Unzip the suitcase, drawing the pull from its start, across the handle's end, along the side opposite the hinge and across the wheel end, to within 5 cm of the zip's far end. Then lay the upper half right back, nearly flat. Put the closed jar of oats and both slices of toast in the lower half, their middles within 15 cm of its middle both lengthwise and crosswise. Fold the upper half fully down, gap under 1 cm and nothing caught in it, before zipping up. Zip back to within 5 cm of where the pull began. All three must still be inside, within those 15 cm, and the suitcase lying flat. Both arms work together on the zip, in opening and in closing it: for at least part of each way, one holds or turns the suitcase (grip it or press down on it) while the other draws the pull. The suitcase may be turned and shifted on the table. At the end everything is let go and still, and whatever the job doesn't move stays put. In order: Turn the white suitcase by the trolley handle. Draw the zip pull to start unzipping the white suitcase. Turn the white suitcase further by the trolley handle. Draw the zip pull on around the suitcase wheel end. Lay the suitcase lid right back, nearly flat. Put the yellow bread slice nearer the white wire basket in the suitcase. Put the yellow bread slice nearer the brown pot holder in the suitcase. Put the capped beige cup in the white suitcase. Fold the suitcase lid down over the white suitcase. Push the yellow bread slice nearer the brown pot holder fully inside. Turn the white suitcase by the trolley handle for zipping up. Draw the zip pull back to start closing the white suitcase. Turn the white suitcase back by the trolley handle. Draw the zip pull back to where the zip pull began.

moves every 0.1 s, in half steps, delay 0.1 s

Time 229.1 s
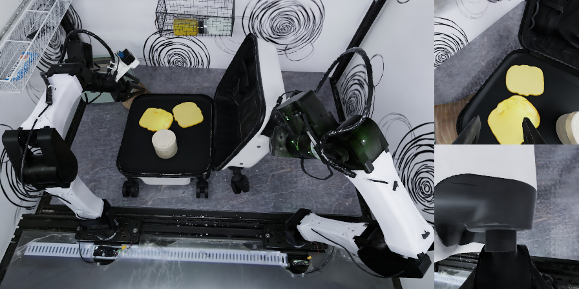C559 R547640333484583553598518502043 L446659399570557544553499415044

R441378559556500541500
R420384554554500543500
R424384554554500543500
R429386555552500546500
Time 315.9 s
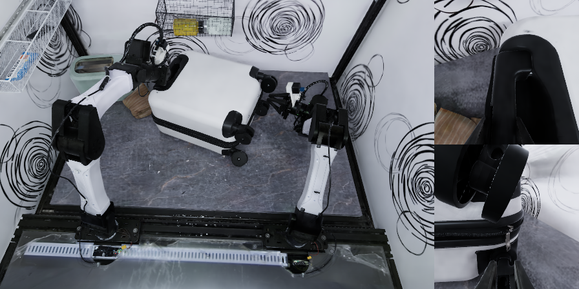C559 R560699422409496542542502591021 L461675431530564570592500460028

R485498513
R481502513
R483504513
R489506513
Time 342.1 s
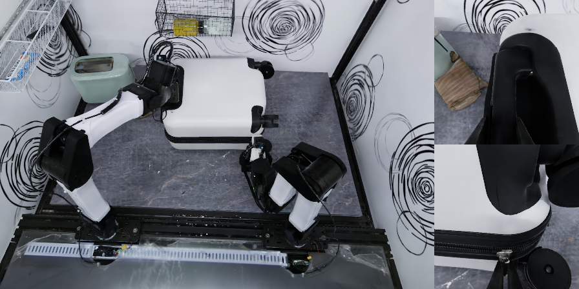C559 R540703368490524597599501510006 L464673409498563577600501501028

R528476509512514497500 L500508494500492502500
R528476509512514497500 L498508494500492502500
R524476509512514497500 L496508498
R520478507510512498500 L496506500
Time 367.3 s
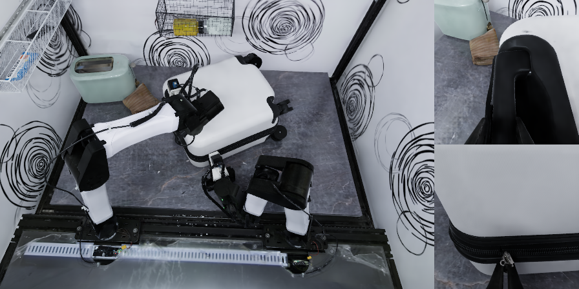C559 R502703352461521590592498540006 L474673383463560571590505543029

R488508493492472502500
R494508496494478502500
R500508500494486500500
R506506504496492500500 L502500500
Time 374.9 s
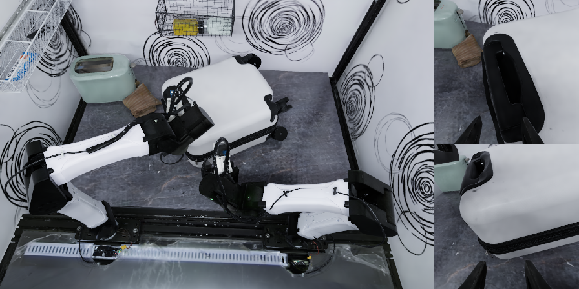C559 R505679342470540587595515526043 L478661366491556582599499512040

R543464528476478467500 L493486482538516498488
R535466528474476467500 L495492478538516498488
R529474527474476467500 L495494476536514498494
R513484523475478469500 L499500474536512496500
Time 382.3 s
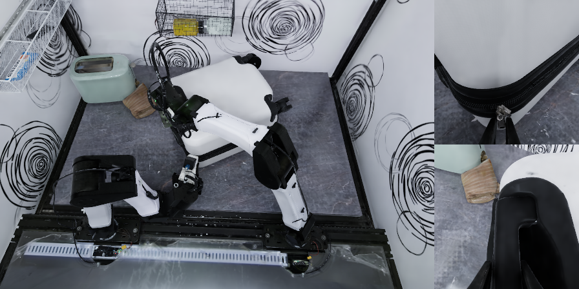C559 R470678386472572564592500540030 L491704350528523593596503471010

R496496498500500502492 L498500500500498500495
R496496498500500502495 L498500500500500500495
R498496498500500502495 L498500500500500500495
R498496500500500502506 L498500500500500502495
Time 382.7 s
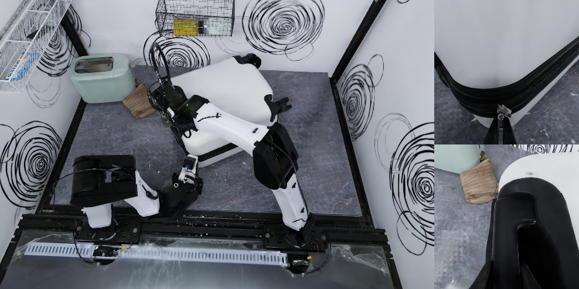C559 R470678386472572564592500540029 L491704350528523593596502471006

L498500500500500502506
hold
R498496500
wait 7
L500498500500502502500
L498498500500506500500
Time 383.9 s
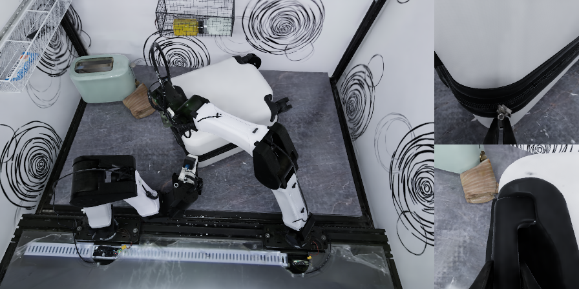C559 R470678386472572564592500540029 L491704350528523593596502471006

L498496498500508500500
L498496498500512498500
L500494498502514494500
L504492498502516492500
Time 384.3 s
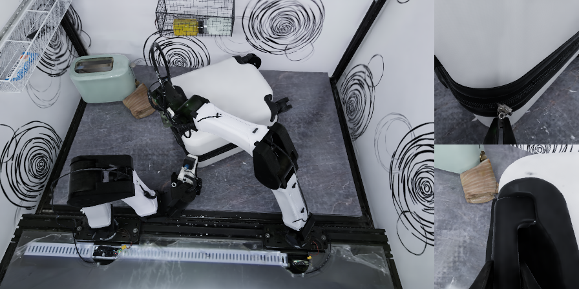C559 R470678386472572564592500540029 L491704349531524592594503467006

L502492498502518492500
L500492498500520492500
L500492498500520492500
L500492498500522492500
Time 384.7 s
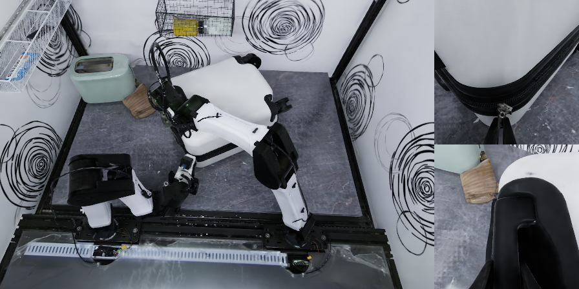C559 R470678386472572564592500540029 L489704350537524590592504461006

L506492496500526490500
L506492494500528490500
L506492494500528490500
L506492494500530490500
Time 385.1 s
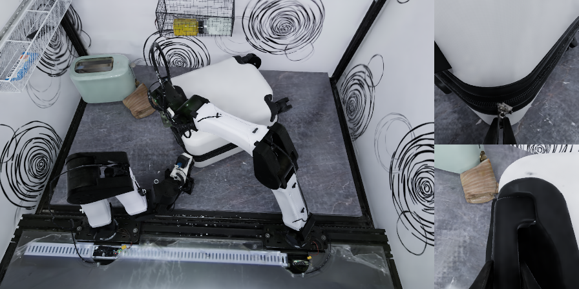C559 R470678386472572564592500540029 L487704350545524586588503453006

L504494494500528492500
L502494494500528492500
L504496494500528494500
L506496494500528494500
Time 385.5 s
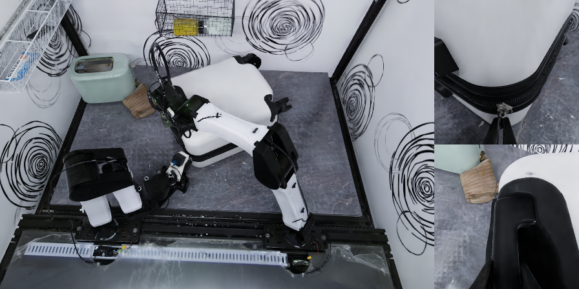C559 R470678386472572564592500540029 L485704351552524582584503445006

L510496492498530494500
L512496489498530494500
L509498488498530494500
L509498488498530494500
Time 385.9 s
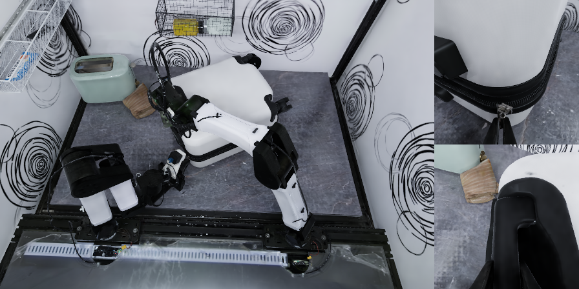C559 R470678386472572564592500540029 L484704352559525577579503438006

L509500488498530496500
L509500488498530496500
L509502486498530496500
L511502483498530496500
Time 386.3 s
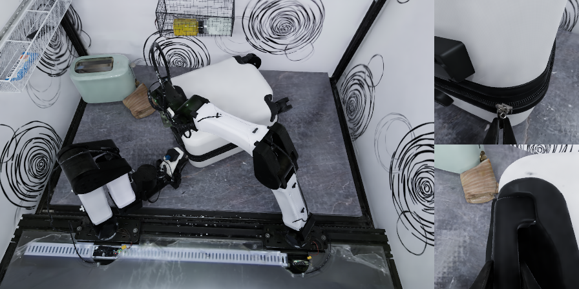C559 R470678386472572564592500540029 L482704354565525572573502432006

L511502483498530496500
L511504481496532496500
L509506482496532496500
L511508479494532498500
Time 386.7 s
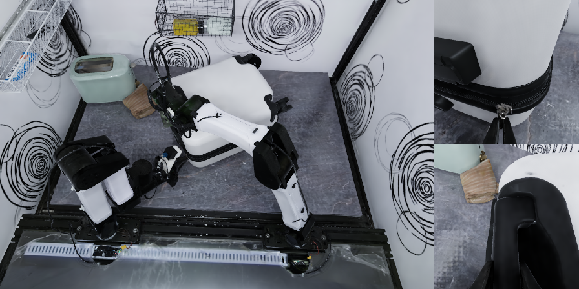C559 R470678386472572564592500540029 L481704355571525566568502426006

L511508479494532498500
L511510481492532498500
L509508484492532498500
L509508486492530498500
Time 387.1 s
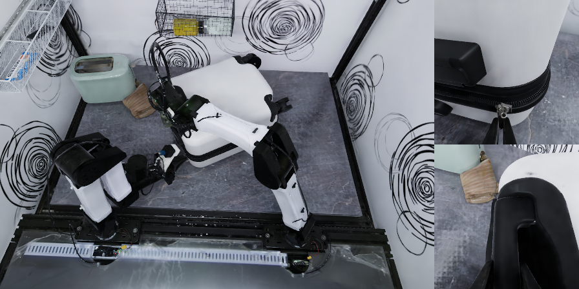C559 R470678386472572564592500540029 L481704356577525559561502420006

L509506484492532498500
L509504486492532498500
L506506494492528498500
L504508500490526496500
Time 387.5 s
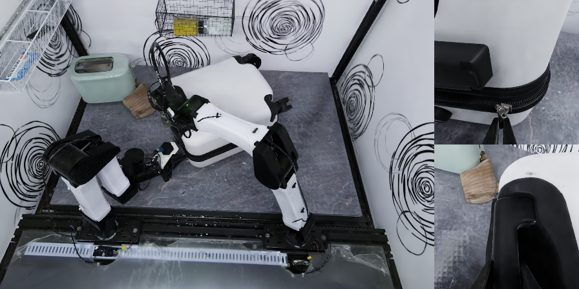C559 R470678386472572564592500540029 L480704357582525551552501415006

L500504506492518496500
L500502508494512496500
L500500508494506496500
L500498510496504496500
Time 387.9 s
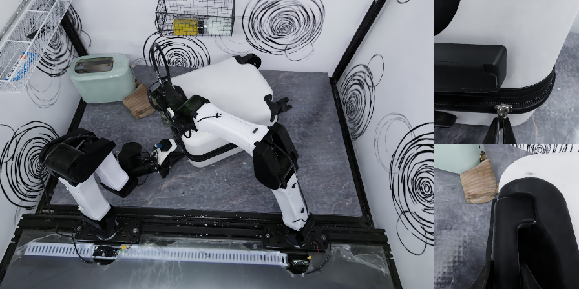C559 R470678386472572564592500540029 L479704359585526546547501412006

L499498514496500496500
L497496516496498494500
L497494520498498494500
L497492520498496494500
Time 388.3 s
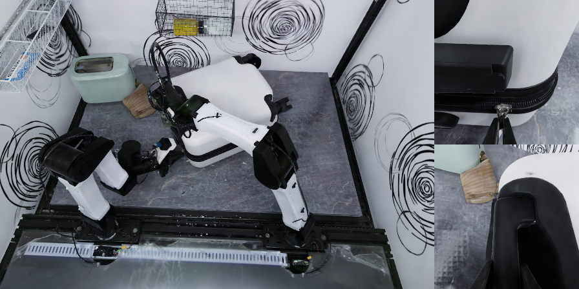C559 R470678386472572564592500540029 L479704360586526545546502411006

L497492518498496494500
L499492516498496494500
L499492516498496494500
L499492516498496494500
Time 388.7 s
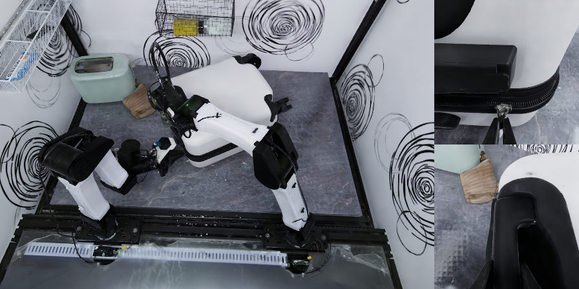C559 R470678386472572564592500540029 L479704360586526544545502411006

L499492516498496494500
L499492514498496494500
L501492512498496494500
L500494510498496496500
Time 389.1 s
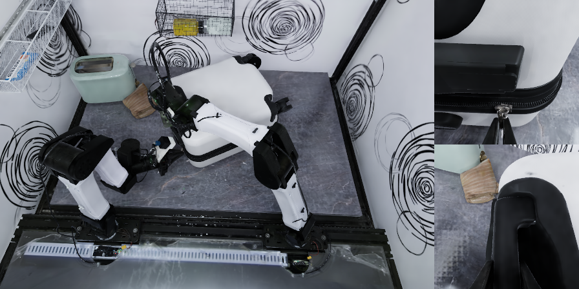C559 R470678386472572564592500540029 L478704361586525544545501411006

L500494508
L502494508
L500494506
L500494504
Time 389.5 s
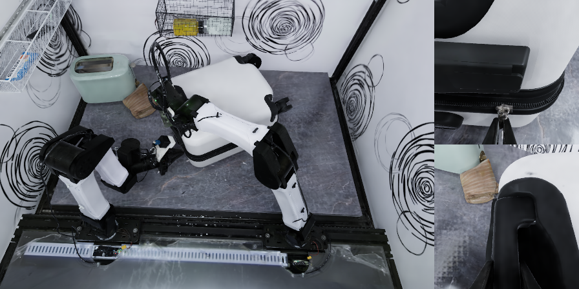C559 R470678387472572564592500540029 L478704361586525544546499411006

L500494504
L500494502
L500494502
L500494502
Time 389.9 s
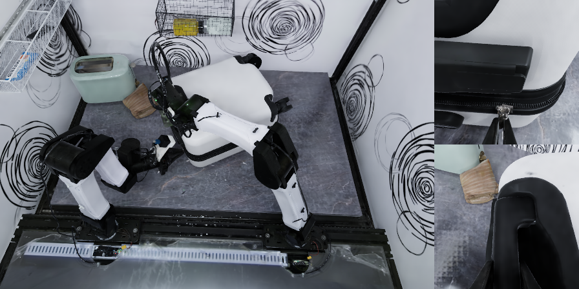C559 R470678387472572564592500540029 L478704362586525545547498412006

L500494502
L500494502
L500494502
L502494502
L500494502
L500496502
L502496500
L502496500
L498496502
R498500500 L496494502500502500500
L492494504
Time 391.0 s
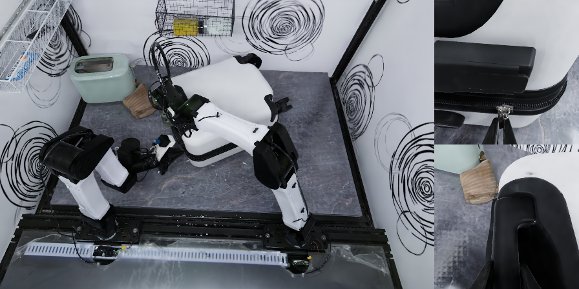C559 R470678387472572564592500540029 L478704362586525545547498412006

L488494507500506500500
L486490509500508498500
L484488509502508498500
L485486513502508498500
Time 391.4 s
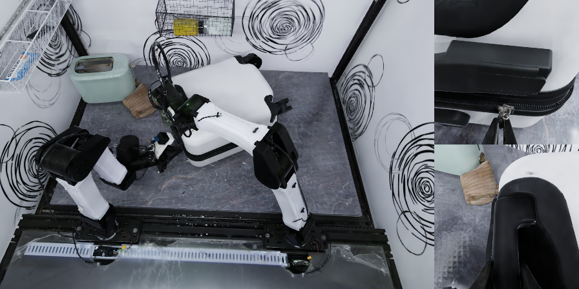C559 R470677387472572564592501539029 L476704364585527545548497412006

R500504496 L485486519504508496500
R500506496 L485486525502508496506
R502508496 L485488529504508496500
R502510494500498494500 L485490531504510496500
